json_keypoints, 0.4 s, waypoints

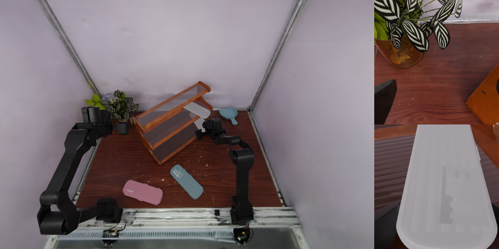R 532 -171 40, 75 36 -56, 43 -90 -1, 70. L 355 306 297, 76 0 -65, -1 -100 -1, 86. Camera -118 -68 878, 63 2 -77, 1 -100 -1
{"right": {"points": [442.7, -213.5, 107.5, 512.8, -129.8, 40.2, 551.5, -211.5, 39.6]}, "left": {"points": [263.5, 305.3, 375.1, 354.7, 252.8, 296.9, 355.3, 358.4, 298.0]}}

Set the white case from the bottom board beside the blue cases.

{"right": {"points": [397.1, -213.8, 125.9, 476.7, -148.7, 59.3, 497.8, -193.6, 59.2]}, "left": {"points": [263.4, 305.1, 375.5, 354.7, 252.4, 297.4, 355.4, 358.1, 298.5]}}
